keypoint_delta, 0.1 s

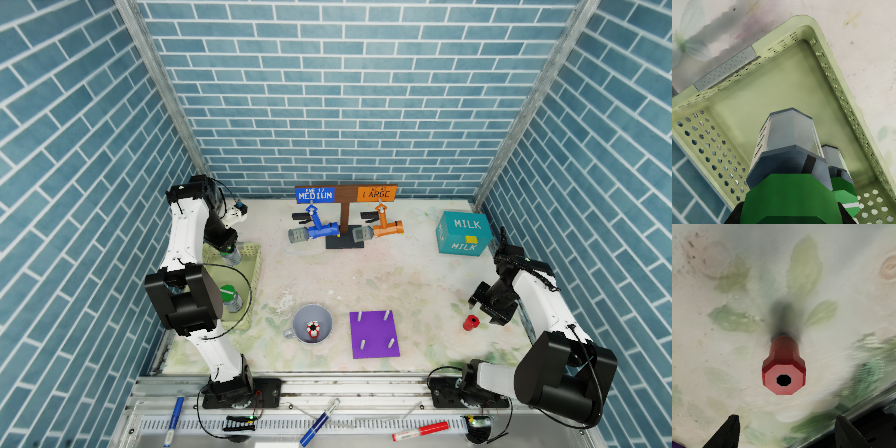R 430 776 316, 1 100 0, 73 0 -68, 56. L -328 681 481, -2 99 12, 86 8 -51, 46. Camera 883, 1 77 64, 100 -1 0

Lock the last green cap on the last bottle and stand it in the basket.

R499500500501500496495500502 L498510495465497495544508448
